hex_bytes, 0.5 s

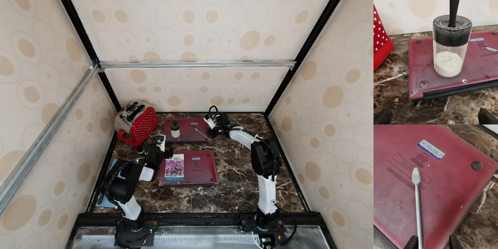R 153 830 621, -37 77 52, 78 -4 62, 34. L -132 817 510, 20 33 92, 98 0 -21, 89. Camera 907, 0 77 63, 100 0 0

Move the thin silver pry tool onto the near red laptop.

87F7B68AA8877AD7A9A5786C85391C7BE81D81C000
